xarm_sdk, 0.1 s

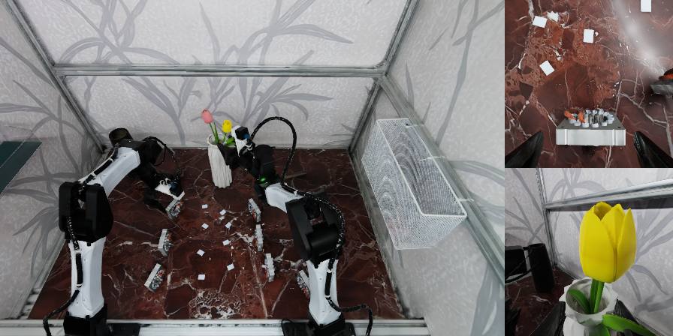R 528 -26 255, 71 70 7, 71 -71 -3, 49. L 409 174 78, -17 -39 -90, -88 48 -4, 87. Camera -102 -110 867, 64 -1 -76, 0 -100 1
right.set_servo_cartesian([527.5, -26.2, 254.8, -23.0, -85.4, -112.1])
right.set_gripper_position(444)
left.set_servo_cartesian([409.0, 174.0, 77.9, -177.7, -25.2, -119.4])
left.set_gripper_position(784)

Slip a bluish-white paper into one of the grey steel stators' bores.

right.set_servo_cartesian([496.1, -52.6, 284.7, -2.0, -82.8, -132.0])
right.set_gripper_position(451)
left.set_servo_cartesian([407.6, 174.9, 58.0, -180.0, -25.7, -118.4])
left.set_gripper_position(796)
